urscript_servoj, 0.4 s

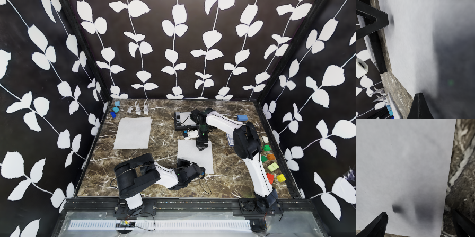R joints 36 135 112 -73 -6 -48, 346 -48 20, -15 2 -99, 98 -14 -15, 87. L joints -66 96 30 11 -44 46, 230 62 22, 79 -10 -60, -60 9 -80, 0. Camera -134 115 885, 62 -2 -79, -2 -100 2
servoj([0.6288, 2.3615, 1.9488, -1.2655, -0.1028, -0.8419]) # right
rq_move(15) # right
servoj([-1.1595, 1.6779, 0.5303, 0.1898, -0.7647, 0.8097]) # left
rq_move(255) # left

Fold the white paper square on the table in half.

servoj([0.6273, 2.3655, 1.9518, -1.2787, -0.1033, -0.8434]) # right
servoj([-1.1697, 1.7217, 0.4930, 0.2507, -0.7657, 0.8063]) # left
